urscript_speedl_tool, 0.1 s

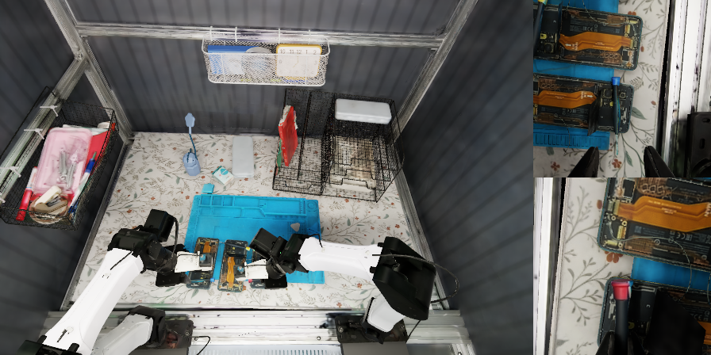R 15 879 235, -32 94 -5, -13 1 99, 8. L -202 813 229, 34 94 0, 4 -1 -100, 35. Camera 932, 2 82 57, 100 -3 0

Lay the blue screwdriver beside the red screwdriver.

speedl(in_tool([0.043, 0.001, -0.113, -0.02, 0.02, -0.01]), a=5) # right
rq_move(255) # right
speedl(in_tool([0.000, 0.000, 0.000, 0.00, 0.00, 0.00]), a=5) # left
rq_move(156) # left
